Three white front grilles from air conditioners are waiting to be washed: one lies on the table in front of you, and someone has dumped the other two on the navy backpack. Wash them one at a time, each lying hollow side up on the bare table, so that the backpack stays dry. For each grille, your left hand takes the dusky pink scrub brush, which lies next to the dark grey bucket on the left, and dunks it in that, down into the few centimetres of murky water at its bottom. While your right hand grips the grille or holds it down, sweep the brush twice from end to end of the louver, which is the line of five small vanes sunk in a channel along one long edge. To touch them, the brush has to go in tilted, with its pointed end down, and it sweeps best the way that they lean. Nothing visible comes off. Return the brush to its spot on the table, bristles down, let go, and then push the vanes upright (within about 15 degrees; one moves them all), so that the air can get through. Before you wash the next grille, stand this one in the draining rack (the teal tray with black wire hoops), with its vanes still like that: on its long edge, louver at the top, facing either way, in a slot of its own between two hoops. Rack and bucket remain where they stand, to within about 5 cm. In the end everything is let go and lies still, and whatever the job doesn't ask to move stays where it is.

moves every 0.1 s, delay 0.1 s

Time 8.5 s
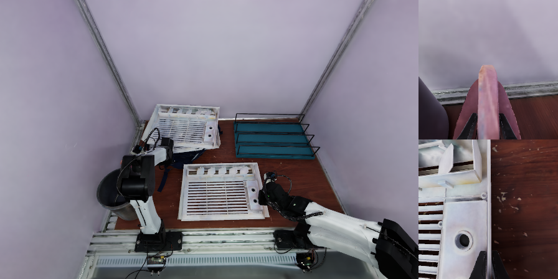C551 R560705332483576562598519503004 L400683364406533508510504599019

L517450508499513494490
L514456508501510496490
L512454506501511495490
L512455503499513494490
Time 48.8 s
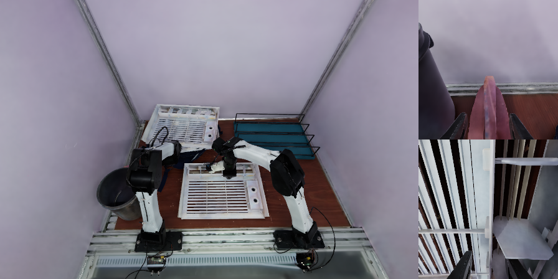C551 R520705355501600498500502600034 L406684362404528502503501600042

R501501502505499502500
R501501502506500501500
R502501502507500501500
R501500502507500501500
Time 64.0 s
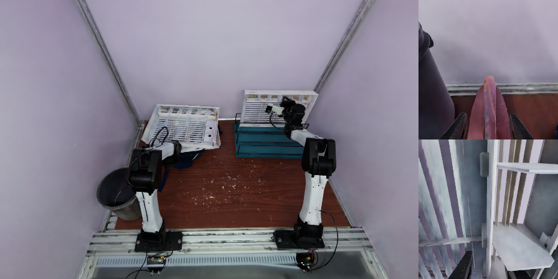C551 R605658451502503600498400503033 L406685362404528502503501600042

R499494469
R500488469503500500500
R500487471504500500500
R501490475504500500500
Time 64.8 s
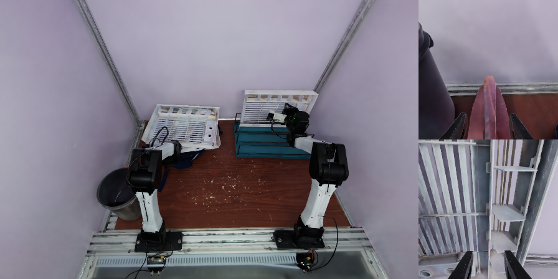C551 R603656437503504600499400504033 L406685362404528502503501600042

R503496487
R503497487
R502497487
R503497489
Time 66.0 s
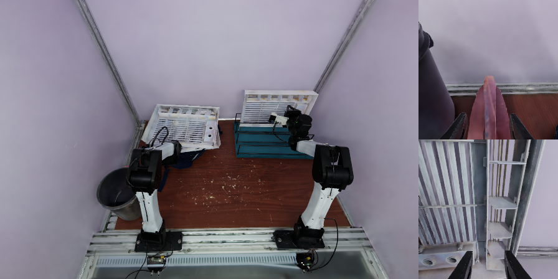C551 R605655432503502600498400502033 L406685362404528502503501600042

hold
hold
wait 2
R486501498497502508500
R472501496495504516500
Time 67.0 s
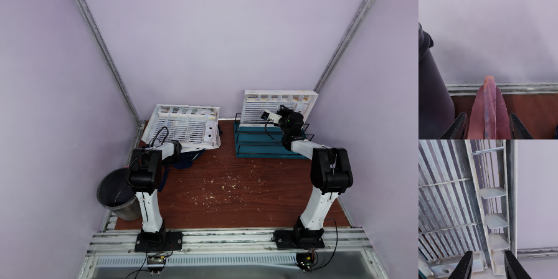C551 R590652430504507600518402506033 L406685362404528502503501600042

R468510493488513526500
R466504493490514526500
R464500491491513526500
R464499490491513526500
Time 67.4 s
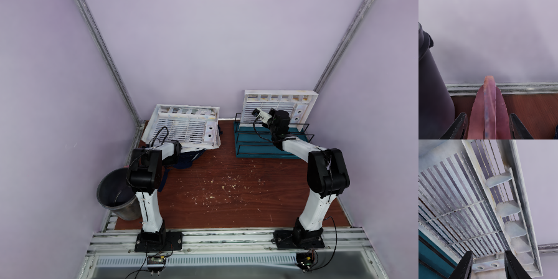C551 R575655427509521597545412515033 L406685362404528502503501600042

R464500489491513526500
R465502489490514526500
R464504488490513525500
R463507487489513524500
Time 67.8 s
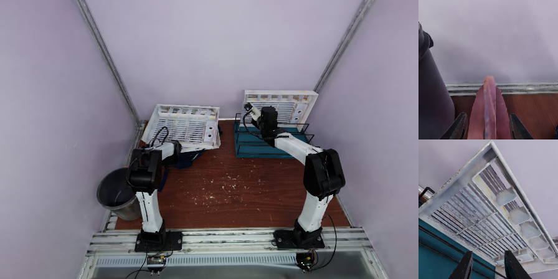C551 R563652424510529595565426516033 L406685362404528502503501600042

R462514487488513524500
R461519488487513523500
R461526489486513522500
R461530488486512521500
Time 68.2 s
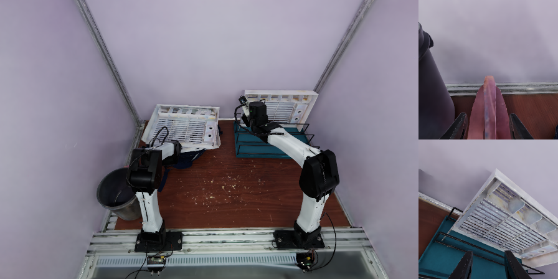C551 R549648420509537592583447514033 L406685362404528502503501600042

R462530487486512521500
R461527486486512521500
R460524486487512521500
R460523485487512521500
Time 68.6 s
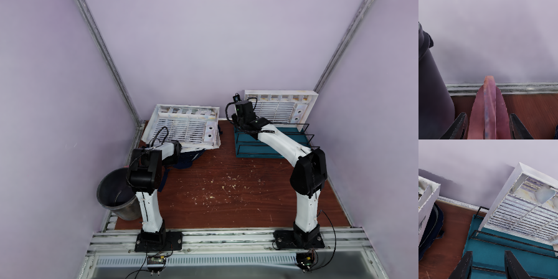C551 R536650417505548588595470511033 L406685362404528502503501600042

R460527484487512520500
R460529485487512519500
R462531486487511518500
R466532487488509515500
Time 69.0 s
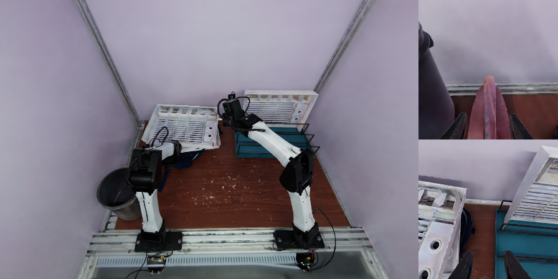C551 R522651413500555583600494504033 L406685362404528502503501600042

R472531487489508512500
R482527490491506507500
R485525493492504505500
R486524494493503504500
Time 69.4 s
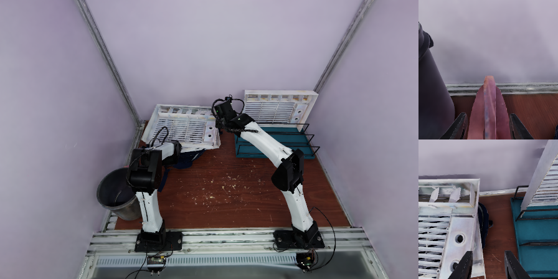C551 R515654410497561579599510496033 L406685362404528502503501600042

R484523495493503503500
R483523495494502502500
R483523495494501501500
R486524494494501500500
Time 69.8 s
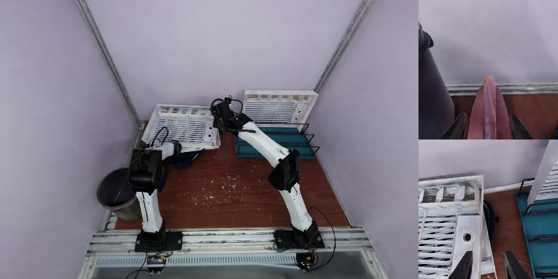C551 R512655410495562578598516493033 L406685362404528502503501600042

R487523495494501500500
R487522495494501500500
R490521496495501499500
R492520496496500498500
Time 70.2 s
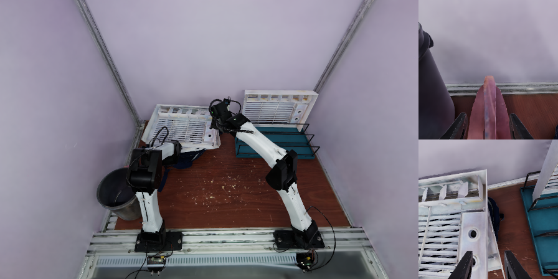C551 R509656409493563577597521491033 L406685362404528502503501600042

R495521496496500496500
R495520496496500496500
R495520497496499495500
R495520497496499495500
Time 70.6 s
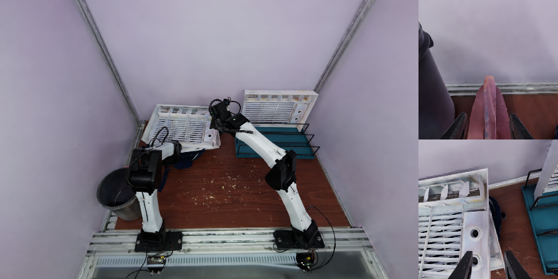C551 R508657409493564577597522490033 L406685362404528502503501600042

R496518497496499495500
R498512498498500497500
R501502499
R502496501
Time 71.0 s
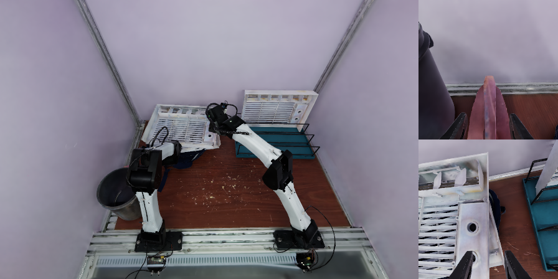C551 R507663408495567574598518491033 L406685362404528502503501600042

R503496501
R503495501
R502496501
R502496501
R502496501
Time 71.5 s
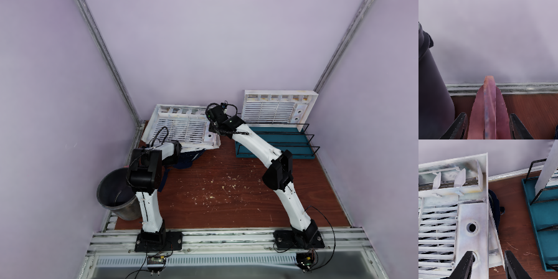C551 R507662408495567574598517490033 L406685362404528502503501600042

R501496501
R501496500
R501496500
R501496500
R501495500
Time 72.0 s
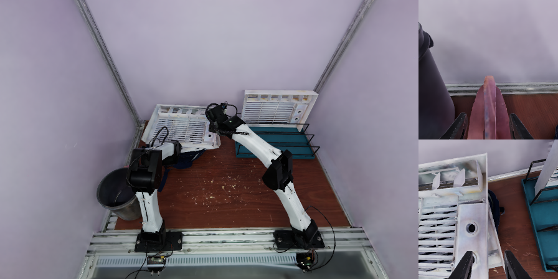C551 R507663408496567574598517490033 L406685362404528502503501600042

R501494500
R501494500
R498506506500499500500 L494511502
R496518511 L489521503
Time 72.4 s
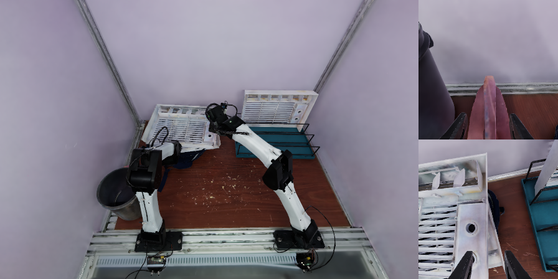C551 R507663408496567574598517490033 L406685363404528503503501600042

R495520510 L489520502
R494527511 L486523502
R495535511498499498500 L485521504
R496536510497499497500 L488518503
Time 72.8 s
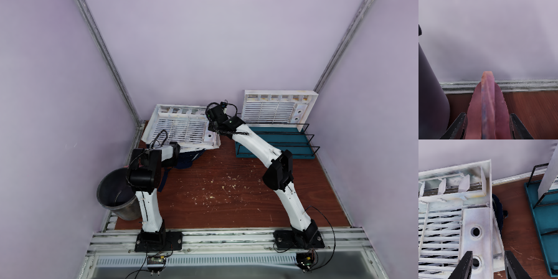C551 R506661410494564577597520491033 L404690363404529503504501600042

R497540510496499497500 L488517503
R496539509496498497500 L490515503
R497540509496498497500 L489514501
R496539508495498496500 L490511500
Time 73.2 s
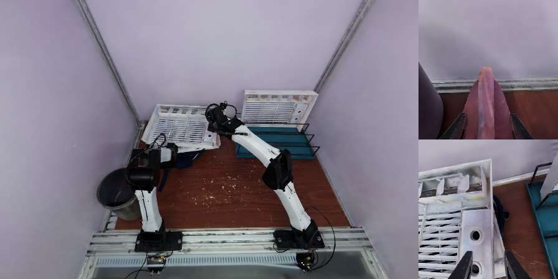C551 R506664411494563577597521491033 L402695364404529504504501600042

R495537507495498497500 L491509500
R495536507496498497500 L492508500
R495533507496498498500 L492509499
R496532508497499498500 L492509498
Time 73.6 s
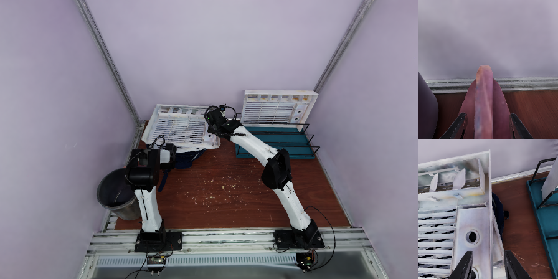C551 R505668413494564577598519491033 L400697364404529504504500600042

R496535507496499498500 L493508498
R497535506495499497500 L494506498
R498534504495498497500 L495504498
R498531504495498497500 L495504497
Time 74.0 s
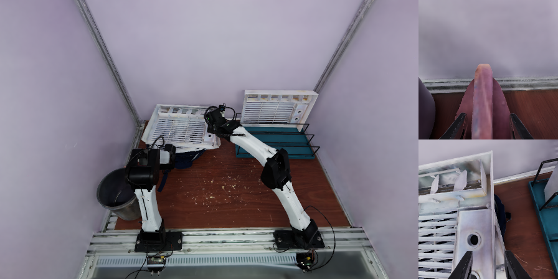C551 R505669414494563577598520491033 L399699365404529504505500600042

R498528503496498497500 L495504497
R498527503496498498500 L495504496
R498528502495498498500 L496503497
R498527502495499498500 L498501498
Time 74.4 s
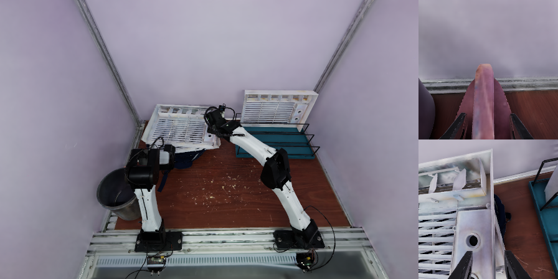C551 R505671414494563577598520491033 L398700364404529504504501600042

R499521501496499498500
R499510499
R499497499
R500494499
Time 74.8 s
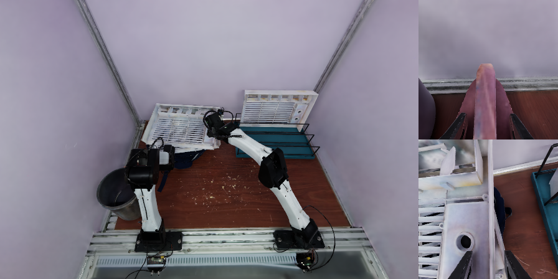C551 R504678415495567574598517491033 L398700364404529503504501600042

R499494499
R500494499
R500494499
R500494499
R500494499
R500494499
R500494499
R500494499
R500494499501500500466 L500499500500500500460
R500494500501500500466 L500499500500500500460
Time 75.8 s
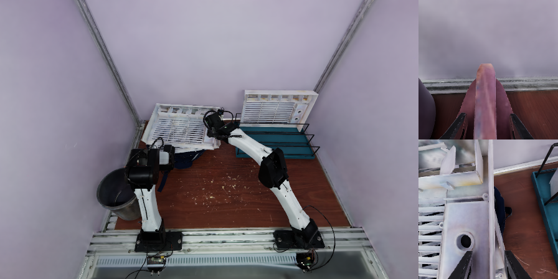C551 R505678414495567574598516491013 L398700364404529503504501600020

R499495501501500501487 L500499500500500500481
R501495502 L500500500500500500482
R501496501 L500500500500500500482
R501496501 L500499500500500500482
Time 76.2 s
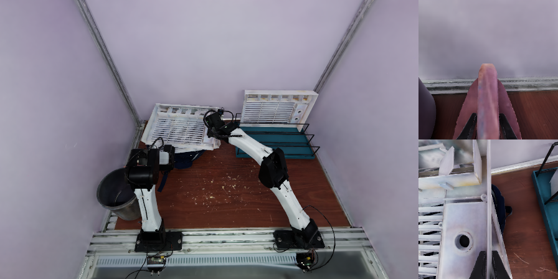C551 R504678414494568573598517492004 L398700364404529503504501600019

R502490500 L501485501
R503485499 L502470501500501500490
R503484498 L502469502
R503481498 L507457506502504498490
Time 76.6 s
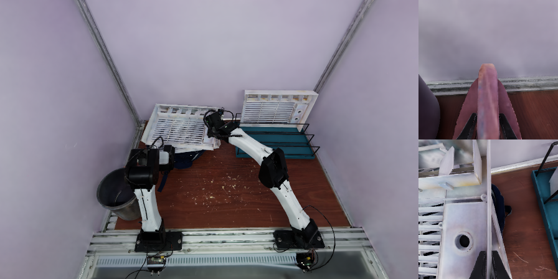C551 R505678414495568573598517492004 L398697362404529502504504600019

R504478499 L511451510503507497490
R504475498503501500497 L514446512501509495490
R503475500504501500497 L513458511501508496490
R503472500504500501497 L515459512500509495490
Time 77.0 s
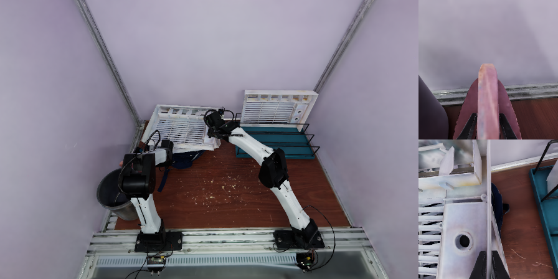C551 R505677413495570572598516491004 L399686363405530506507503600019

R504470501505501501497 L516461510498511494490
R503468500505501501497 L518454510498513493490
R502469501506500502497 L515458510501510494490
R502467502506500502497 L514456509501511494490
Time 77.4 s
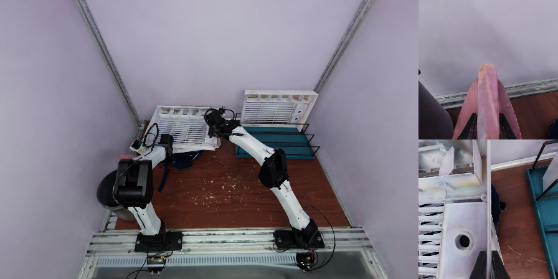C551 R506675411497571570599514490004 L402676365407534513516506599019

R501465503507500503497 L514457507499513493490
R501462502507500503497 L516452504498515492490
R500464503507501504497 L514457505500513493490
R499466504508501505497 L513455502500514493490
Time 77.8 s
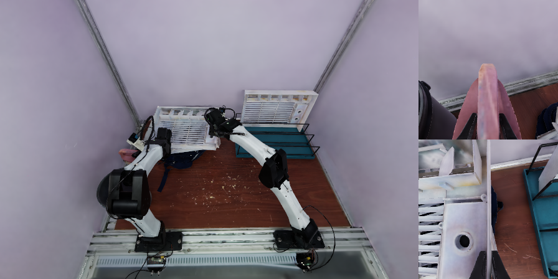C551 R508673410498572569599511491004 L405662365411539521526508596019

R498469505508501506497 L512458496498516492490
R497470506508501506497 L512455492497518491490
R497471506508501506497 L510452484498519491490
R497470506508501506497 L509454478498520491490
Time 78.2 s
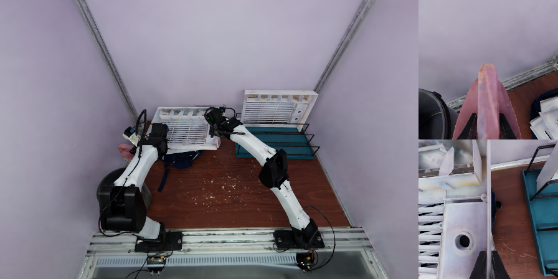C551 R508673410498572569599511491004 L407652362417546531540511591019

R497471506508501506497 L506466480498517492490
R496473506508502507497 L505472477497517492490
R495477507507502507497 L505476476497518492490
R494481507506502508497 L505477470497519492490
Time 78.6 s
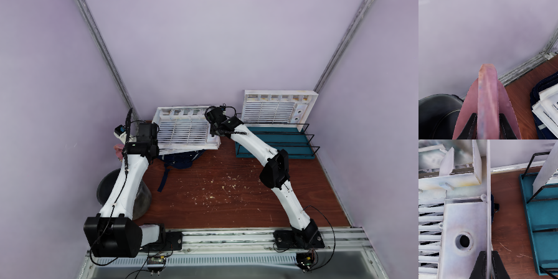C551 R509669410499571571599509492004 L406644352425554538552513584019

R492486507505502508497 L505475466498519492490
R492488507505502508497 L507478465498520493490
R492488506505502508497 L508482467497520493490
R493489505504501507497 L510484468498521493490
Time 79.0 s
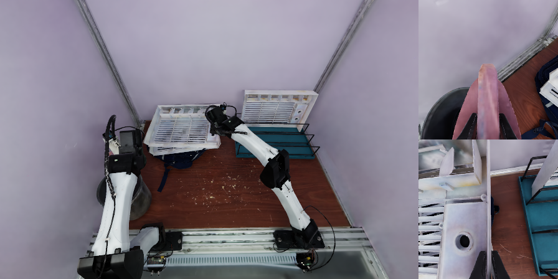C551 R509668410499570572599511492004 L405640340433560543561514578019

R495491503503501505497 L511484468498521493490
R496495501501500503497 L513486469499522494490
R498498500 L515487471499522494490
L516488486501520496490
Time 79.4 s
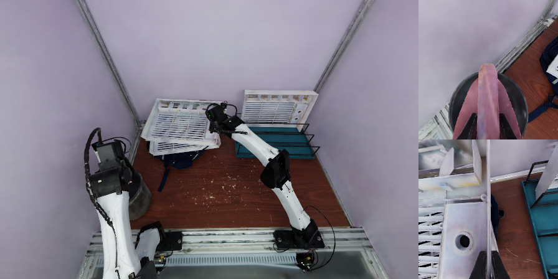C551 R508665412496567574598516490004 L404639325442568544570515570019

R499502499 L518488491502519496490
R500504499 L518487494503519497490
R500505498 L515486492504516498490
R501506498 L514485495506515500490
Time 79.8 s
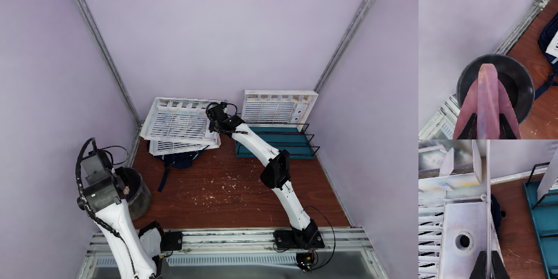C551 R507664412495566575598518491004 L405640317450575544577515562019

R501506499 L515484499507515501490
R501506499 L514483502508514501490
R501505499 L513483503508513502490
R500505500 L511483505508512502490
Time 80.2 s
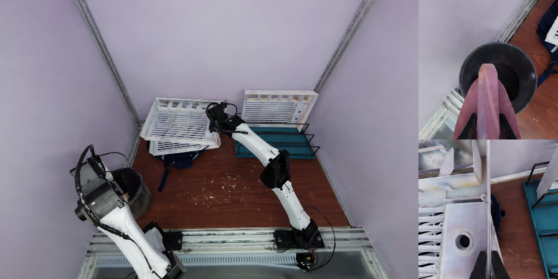C551 R507664412495567574598517491004 L407640311455577545581514558019

R500504500 L511483505508512503490
R500504500 L510482505509511503490
R499504500 L509482505509511504490
R500503501 L509481508509510504490
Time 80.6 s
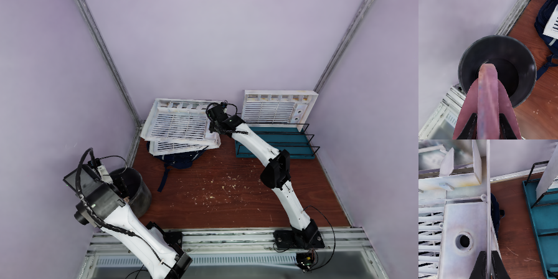C551 R507665411495567574598517491004 L408641308458579545583512555019

R499504501 L508481512509510505490
R499504501 L507480514510509505490
R500503501 L505480514510507505490
R499503501 L505480513510507505490
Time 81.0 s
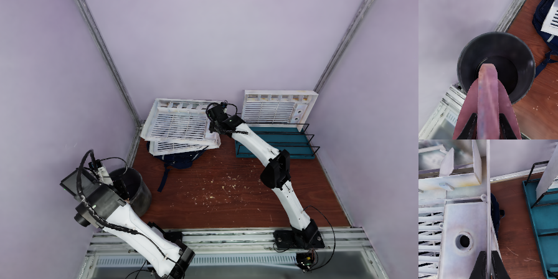C551 R507665411495567574598517491004 L409641307460580545584512553019

R499503500 L504480513510506505490
R500503501 L503482512509505505490
R500504500 L501487510507504504490
R500504500 L500492507505503502490
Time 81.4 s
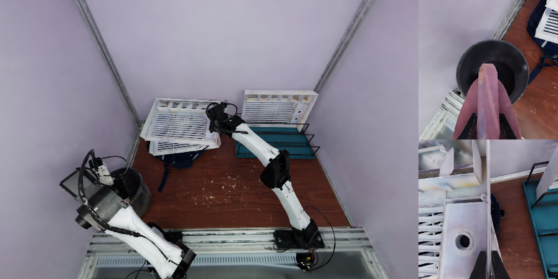C551 R507664411495567574598517491004 L410637310459575552586512550019

R500504500 L499496504503501501490
R500504500 L499498502
R500504500
R500504501
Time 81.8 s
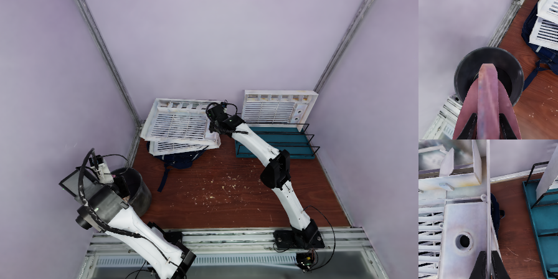C551 R507664411495567574598517491004 L410636311460573555587511548019

R500504500
R500504500
R500504500
R499503500
R499501501
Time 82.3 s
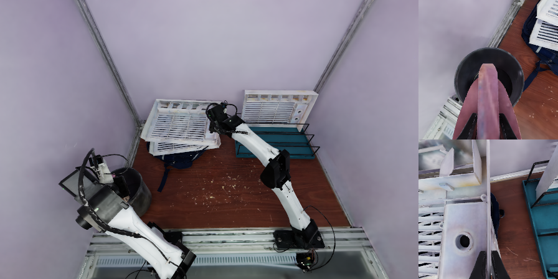C551 R507665411496567574598516491004 L410636311460573555587511548019

hold
hold
hold
hold
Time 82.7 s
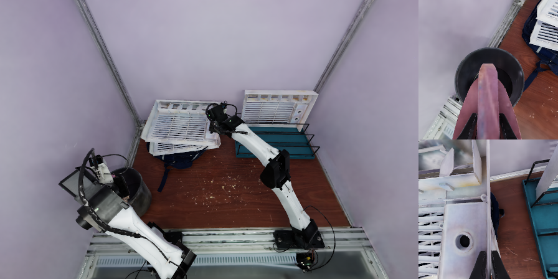C551 R507666411496568574598516491004 L410636311460573555587511549019

R500497501
R500496500
R500495500
R500495500
